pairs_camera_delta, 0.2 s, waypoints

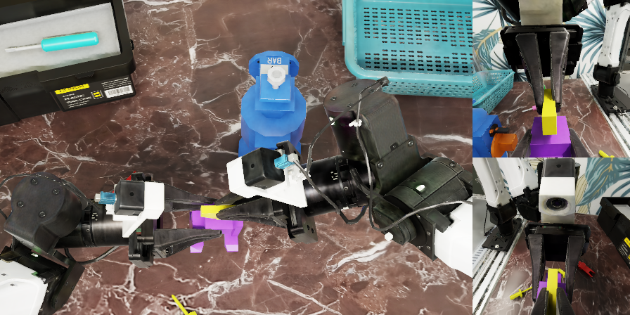R -9 58 646, -92 24 29, -13 -92 36, 9. L -31 71 678, 100 -4 -3, 3 94 -34, 32. Camera 857, -1 -41 -91

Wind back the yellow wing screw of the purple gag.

R: position x=+0 y=+7 z=+0 rotation rx=-1.5 ry=-0.8 rz=-1.7 grip=-5 | L: position x=+1 y=+5 z=+2 rotation rx=-1.0 ry=+0.5 rz=+1.8 grip=-32
